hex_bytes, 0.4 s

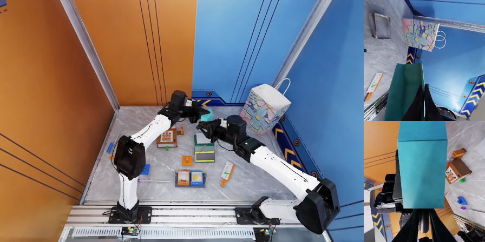R 93 578 460, -72 30 63, 5 93 -37, 18. L 131 577 543, 95 26 19, 22 -95 22, 4. Camera 879, 0 76 64, 100 0 0

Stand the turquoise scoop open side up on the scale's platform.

8157F880180380D7FF94B80280380280A80380AFFF
